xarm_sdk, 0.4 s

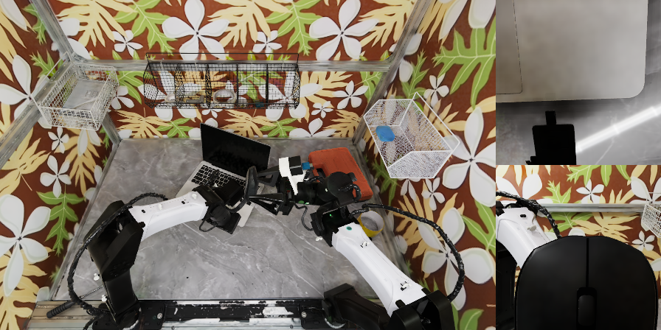R 212 -60 384, 4 99 13, 100 -4 0, 56. L 274 23 62, 21 -13 -97, -46 -89 2, 52. Camera -119 -42 885, 62 -1 -78, -1 -100 0
right.set_servo_cartesian([211.9, -60.4, 384.2, -1.1, -82.4, -91.0])
right.set_gripper_position(509)
left.set_servo_cartesian([274.5, 23.5, 62.4, 178.8, -14.1, -26.8])
left.set_gripper_position(474)

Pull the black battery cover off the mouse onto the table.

right.set_servo_cartesian([211.9, -60.4, 384.4, -0.8, -82.4, -91.2])
right.set_gripper_position(136)
left.set_servo_cartesian([274.0, 20.5, 46.8, 180.3, -11.2, -25.8])
left.set_gripper_position(448)
